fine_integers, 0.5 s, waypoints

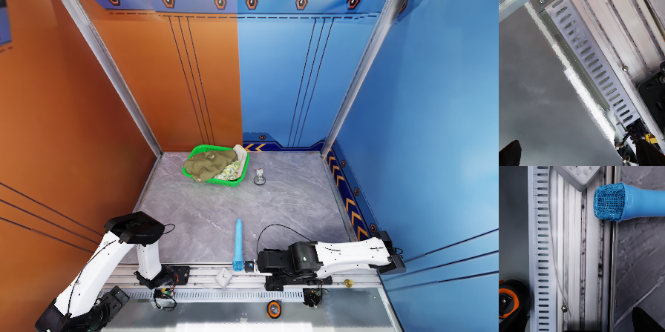R -5 -123 118, 0 36 -93, 100 2 1, 86. L -118 419 115, 15 23 -96, 84 -54 0, 91. Camera -128 -64 892, 65 0 -76, 0 -100 -1
-493,-12298,11762,-20034,-20385,-3870,8593,-11816,41909,11481,-26173,-14396,-3715,9083

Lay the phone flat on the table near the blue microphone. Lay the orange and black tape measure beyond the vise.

-9034,-16180,9610,-17546,-22583,-2976,8590,-28756,41650,7570,-23223,-15619,-5995,9170
